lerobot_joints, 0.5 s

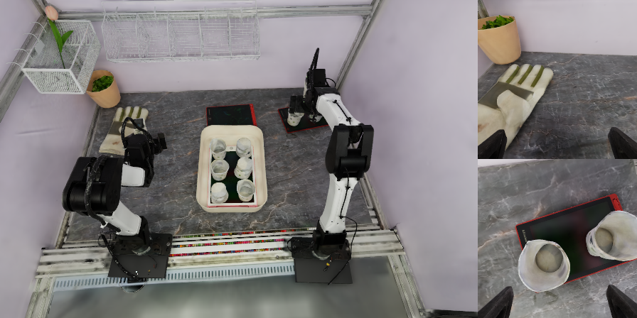R joints 4 121 101 -38 3 5, 535 -279 125, 53 -3 -85, -5 -100 0, 92. L joints 0 90 22 50 -15 -1, 390 342 111, 91 24 -32, 24 -97 -4, 92. Camera -171 -7 916, 50 -1 -87, 2 -100 2
{"right_j1.pos": 3.7, "right_j2.pos": 120.9, "right_j3.pos": 101.5, "right_j4.pos": -38.1, "right_j5.pos": 3.3, "right_j6.pos": 4.7, "right_grip.pos": 100, "left_j1.pos": -0.3, "left_j2.pos": 89.7, "left_j3.pos": 21.6, "left_j4.pos": 49.6, "left_j5.pos": -15.0, "left_j6.pos": -1.4, "left_grip.pos": 100}

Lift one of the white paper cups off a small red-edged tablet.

{"right_j1.pos": 4.3, "right_j2.pos": 126.0, "right_j3.pos": 111.1, "right_j4.pos": -46.4, "right_j5.pos": 3.2, "right_j6.pos": 5.5, "right_grip.pos": 100, "left_j1.pos": -0.3, "left_j2.pos": 89.7, "left_j3.pos": 21.6, "left_j4.pos": 49.6, "left_j5.pos": -15.0, "left_j6.pos": -1.4, "left_grip.pos": 100}
